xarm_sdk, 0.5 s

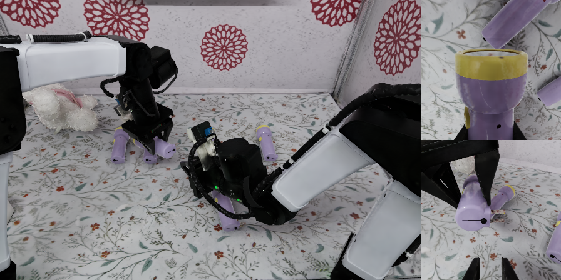R 278 -19 107, 72 62 -31, 63 -77 -6, 20. L 334 59 115, 7 -14 -99, 72 -68 14, 36. Camera -190 -38 574, 76 -5 -65, -5 -100 1
right.set_servo_cartesian([277.7, -18.5, 106.6, -169.6, -71.3, 29.5])
right.set_gripper_position(183)
left.set_servo_cartesian([334.3, 59.2, 114.6, 171.7, 3.3, 46.4])
left.set_gripper_position(328)

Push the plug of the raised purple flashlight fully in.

right.set_servo_cartesian([283.0, -10.9, 120.4, -166.5, -74.4, 27.2])
right.set_gripper_position(174)
left.set_servo_cartesian([334.3, 60.2, 114.4, 172.0, 3.6, 46.7])
left.set_gripper_position(0)
